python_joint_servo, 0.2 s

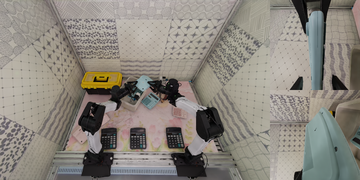R joints 18 100 67 25 -37 82, 455 -51 266, 56 82 -11, -2 -12 -99, 28. L joints -19 108 60 56 34 86, 464 48 251, 60 -79 11, 5 -10 -99, 45. Camera -116 55 883, 64 1 -77, 1 -100 0
right.servo_j([0.317, 1.749, 1.174, 0.442, -0.654, 1.426])
right.gripper.move(0.028)
left.servo_j([-0.337, 1.891, 1.045, 0.972, 0.587, 1.498])
left.gripper.move(0.045)

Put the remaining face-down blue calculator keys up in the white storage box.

right.gripper.move(0.000)
left.servo_j([-0.341, 1.896, 1.055, 0.957, 0.565, 1.486])
left.gripper.move(0.033)
